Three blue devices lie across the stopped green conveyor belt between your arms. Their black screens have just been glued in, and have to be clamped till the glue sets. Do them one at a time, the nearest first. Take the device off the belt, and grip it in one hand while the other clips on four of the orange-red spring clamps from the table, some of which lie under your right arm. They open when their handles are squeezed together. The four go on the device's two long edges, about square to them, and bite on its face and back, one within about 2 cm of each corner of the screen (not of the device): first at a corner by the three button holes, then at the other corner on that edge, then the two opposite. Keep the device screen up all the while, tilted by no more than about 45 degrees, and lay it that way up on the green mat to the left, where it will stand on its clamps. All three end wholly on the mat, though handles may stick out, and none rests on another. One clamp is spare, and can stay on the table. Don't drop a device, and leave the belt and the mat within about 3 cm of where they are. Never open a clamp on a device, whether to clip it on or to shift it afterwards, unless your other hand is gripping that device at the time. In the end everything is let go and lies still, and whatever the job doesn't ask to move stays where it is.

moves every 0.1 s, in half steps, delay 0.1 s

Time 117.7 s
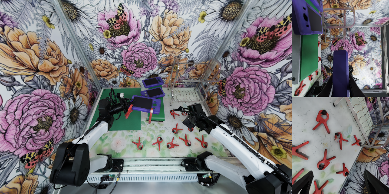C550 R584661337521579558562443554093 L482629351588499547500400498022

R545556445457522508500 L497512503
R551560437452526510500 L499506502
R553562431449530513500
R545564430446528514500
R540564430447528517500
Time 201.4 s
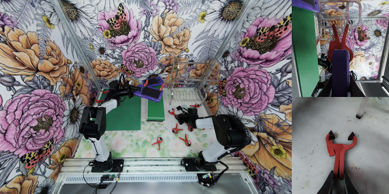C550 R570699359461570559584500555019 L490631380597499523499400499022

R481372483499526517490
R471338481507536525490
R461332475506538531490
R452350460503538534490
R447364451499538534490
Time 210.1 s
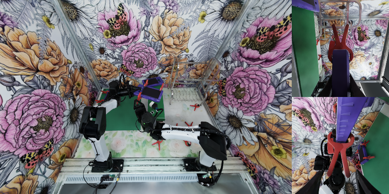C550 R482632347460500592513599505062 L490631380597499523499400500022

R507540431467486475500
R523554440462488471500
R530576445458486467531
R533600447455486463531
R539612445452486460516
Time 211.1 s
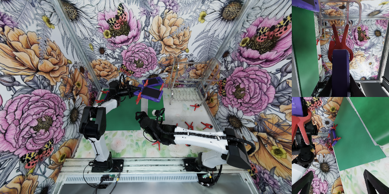C550 R490649327452550572545585471093 L490631380597499523499400500022

R569610436450490459500
R569606436451492457500
R571598435452494460500
R575592436452494460500
R575586432454496461500
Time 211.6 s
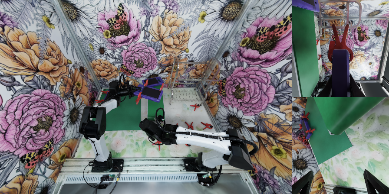C550 R499664316460576551565563457093 L490631380597499523499400500022

R576584428454496461500
R561564443463500469500
R563564440464500467500
R567570435462498462500
R569580429458498456500
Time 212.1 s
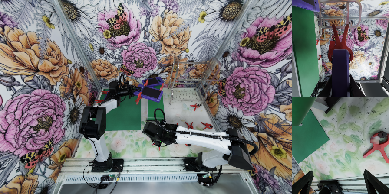C550 R507672307471590531575542449093 L490631380597499523499400500022

R566584430457498453500
R556568445466500462500
R547556457470502468500
R539548464475502472500
R537548468476502470500
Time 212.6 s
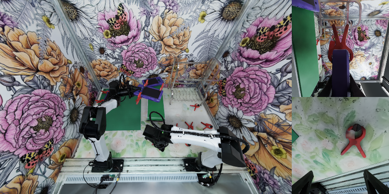C550 R513682298486598513582519446093 L490631380597499523499400500022

R537546470478502471500
R534536475482502475500
R532532481489502480500
R531530487492502483500
R530534491494502484500
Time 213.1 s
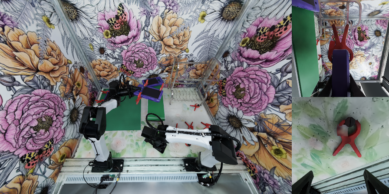C550 R514687295492600503583508445093 L490631380597499523499400500022

R530540491494502482500
R533544490494502482500
R535542489494502482500
R537534490494502482500
R534530491496502483500
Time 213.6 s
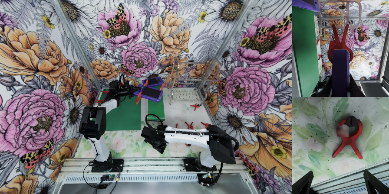C550 R514689295493600502584507446093 L490631380597499523499400500022

R534528491496504483500
R534528491494504482500
R537528490495504481500
R533524490496504483500
R527514494498502488500
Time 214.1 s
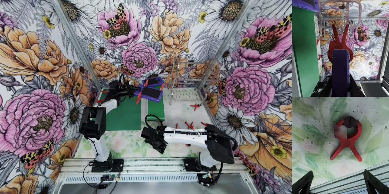C550 R515691294494600501584506446093 L490631380597499523499400500022

R516504498499502493500
R508500501
hold
hold
hold
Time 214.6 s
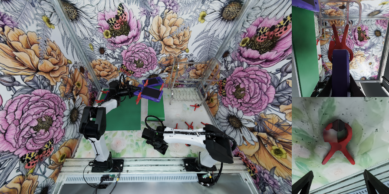C550 R518693293500600499584500445093 L490631380597499523499400500022

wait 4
R496498500
hold
hold
R498516504
R500532504502502501500
R500542504
R504546502
R499534502
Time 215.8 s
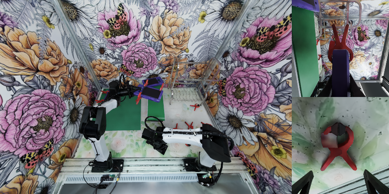C550 R519697294501600500583499444093 L490631380597499523499400500022

R497522501
R497514501
R502510501
R504510500
R505508498
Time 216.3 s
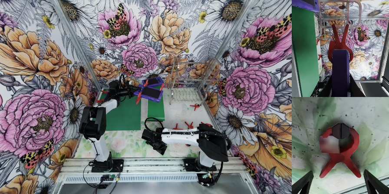C550 R518700294499600500583501444093 L490631380597499523499400500022

R507508499
R505506498
R503504499500500500460
R500502500500500500460
R500500500500500500460
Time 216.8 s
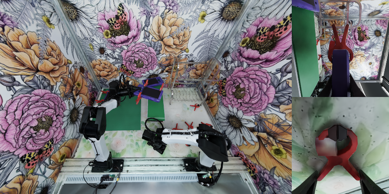C550 R519701294500600500583500444065 L490631380597499523499400500022

R497500501500500500460
R499500502500500500460
R500500500500500500473
R500500500500500500483
R500500500500500500483
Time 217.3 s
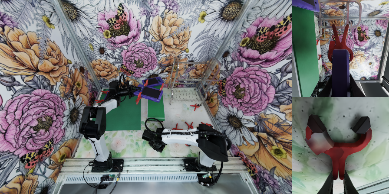C550 R519701294500600501583500444018 L490631380597499523499400500022

R500500500500500500483
R501480498
R501458498
R495430502505496515490
R483404508512494533490
R475388513519492547490
R475390513519490552490
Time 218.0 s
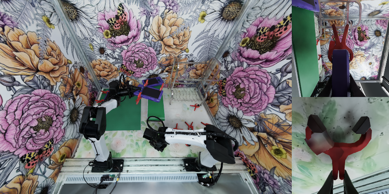C550 R518693295492600503582508444018 L490631380597499523499400500022

R470402515520488550490
R464408519522486551490
R455406520523486553490
R450400520524484556490
R446394520525486558490
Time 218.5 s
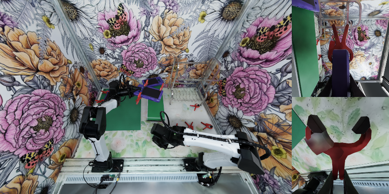C550 R515677298467593514578535449018 L490631380597499523499400500022

R445392522527486559490
R445390527529486560490
R444388529531486561490
R444388535532486563490
R444384539534486564490
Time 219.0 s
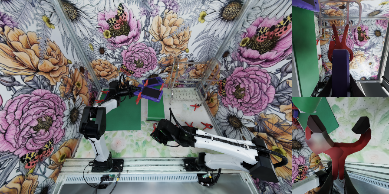C550 R508662303439575525564565459018 L490631380597499523499400500022

R444382544535486565490
R444374546539486567490
R446372545541486567490
R452368547545486567490
R460372548545486567490
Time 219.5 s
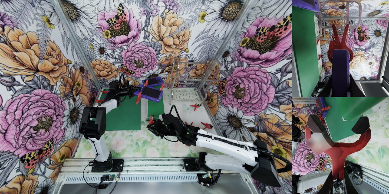C550 R502651314420551533542586470018 L490631380597499523499400500022

R467378551547488568490
R481394544546488561490
R489400530543488553490
R495400517541488548490
R496404509539488542490
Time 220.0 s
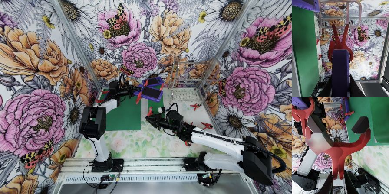C550 R500643326411523540518597484018 L490631380597499523499400500022

R497416503535488536490
R500428500528488527490
R502436496524490521490
R506442496521490518490
R508448497520490515490
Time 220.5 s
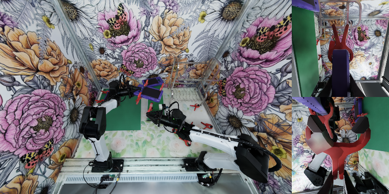C550 R501638329409509540507599492018 L490631380597499523499400500022

R506452496518492514490
R502454490517492511490
R497456486517490511490
R495458485517490511490
R497458486517492511490
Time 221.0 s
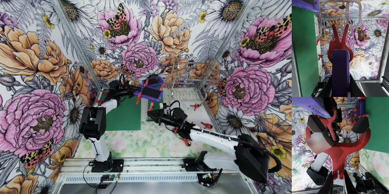C550 R502637331408508539505600493018 L490631380597499523499400500022

R497458486517492511490
R498462488515494511490
R499468491512496507490
R501478494508498506490
R502486496
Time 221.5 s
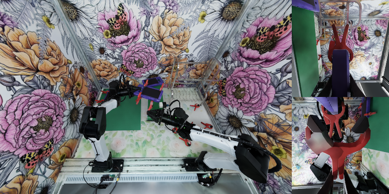C550 R501633330407502537502600498018 L490631380597499523499400500022

R502488496
R501494498
hold
hold
R500504500
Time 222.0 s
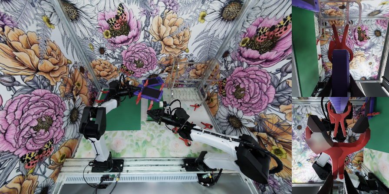C550 R501631329407500536500600500018 L490631380597499523499400500022

R499504502
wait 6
R506502507
R513502514501500498490
R522502520
R527502524
R527502522
R527502518
R526502515
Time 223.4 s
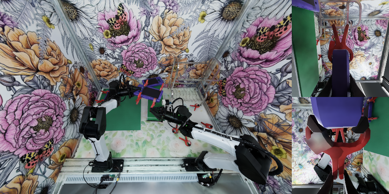C550 R506631334408500538500600500018 L490631380597499523499400500022

R525502513501494498490
R517504507501494498490
R510502502
hold
hold
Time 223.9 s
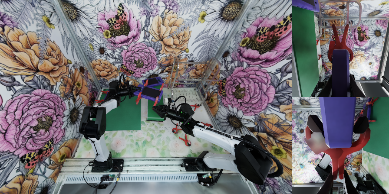C550 R511631337407500537500600501018 L490631380597499523499400500022

R500502500501498498540
R502502501501500498540
R501502503500500500534
R501502503500500500507
hold
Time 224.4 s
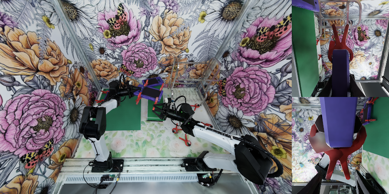C550 R511631337407500536500600501060 L490631380597499523499400500022

R501502503
R505502478
R510502452
R520514432503496484500
R525524426505492467500
R531548437504490454500 L478508517495484496490
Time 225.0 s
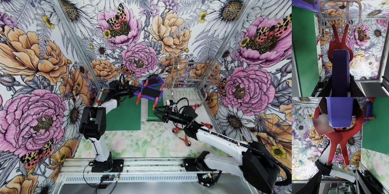C550 R514631330406501535502600503062 L490631380597499523499400500022

R533580442500488444500 L455514533491470492490
R538598455498488438531 L436524544488458488490
R544598462498488438531 L415524553489450485490
R535570474498490454516 L429512544495458487490
R541564476499488456500 L429512539495458487490
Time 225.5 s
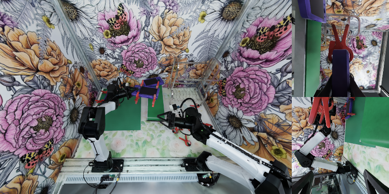C550 R521642321409529530532594508092 L482635384592498539495400506022

R547564476500488454500 L428516537495458487490
R540548482502490464500 L437516530497464488490
R545552476502486460500 L428518532497458488490
R554556475502486455500 L422520534497452488490
R564562477502484449500 L415528531493446491490
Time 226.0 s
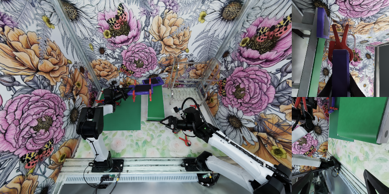C550 R529653318417550525554583510092 L471640389581496558488401510022

R571570476502482444500 L410532533492442492490
R575576477499480441500 L407530530494442499490
R579576477497480440500 L407526524494442504490
R584572481495480439500 L408530517493444510490
R588566483495478441500 L408532511493446517490
